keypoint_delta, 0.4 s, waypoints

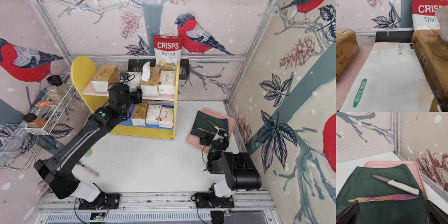R 318 785 458, 39 21 90, 91 4 -41, 94. L -180 463 532, 1 23 97, 100 2 -1, 74. Camera 899, 0 77 64, 100 0 0

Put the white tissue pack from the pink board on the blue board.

L500486483468508499525507498
